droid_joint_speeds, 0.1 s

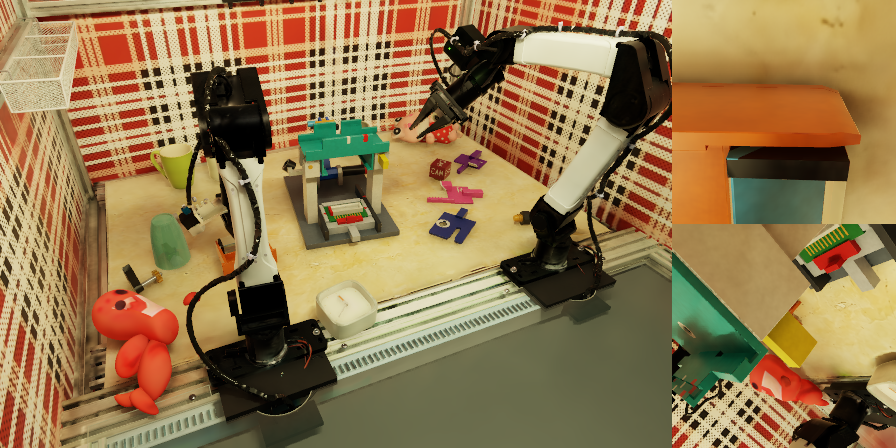R joints 16 73 69 -57 -42 76, 250 -115 246, 16 74 -65, -70 -38 -60, 17. L joints -7 102 64 -51 -3 -100, 305 277 39, 1 4 -100, 100 5 1, 30. Camera -517 394 640, 75 -32 -58, -39 -92 0

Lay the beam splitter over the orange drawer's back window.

[0.00, 0.00, 0.00, 0.00, 0.00, 0.00, 0.83, 0.00, 0.00, -0.01, 0.01, 0.00, 0.00, 0.72]
